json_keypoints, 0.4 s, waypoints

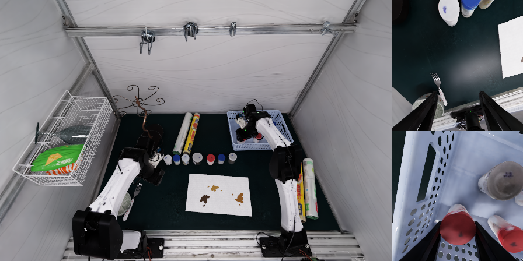R 530 -205 57, 25 9 -96, 35 -94 0, 52. L 258 263 132, 12 -5 -99, -41 -91 0, 75. Camera -83 62 905, 62 0 -78, -1 -100 -1
{"right": {"points": [500.9, -216.7, 172.8, 517.8, -171.6, 57.1, 543.0, -239.2, 56.9]}, "left": {"points": [243.8, 269.1, 250.7, 238.8, 219.5, 131.7, 278.1, 305.7, 131.8]}}

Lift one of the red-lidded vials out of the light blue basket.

{"right": {"points": [497.8, -217.6, 215.2, 522.0, -175.9, 101.0, 543.6, -233.8, 101.2]}, "left": {"points": [243.6, 269.1, 250.7, 238.8, 219.4, 131.7, 278.1, 305.8, 131.8]}}
